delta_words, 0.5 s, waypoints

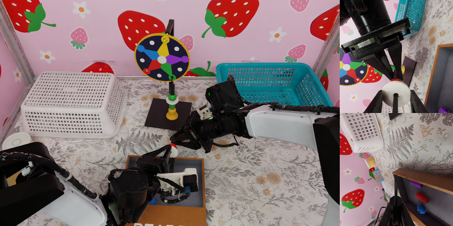R 16 594 461, -79 60 14, 53 78 -32, 14. L -5 584 402, 46 14 88, 21 94 -26, 39. Camera 714, 0 73 69, 100 0 0

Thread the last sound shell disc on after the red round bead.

R right 0 tipaway 0 close 14 L down 1 near 1 tipaway 0 open 15
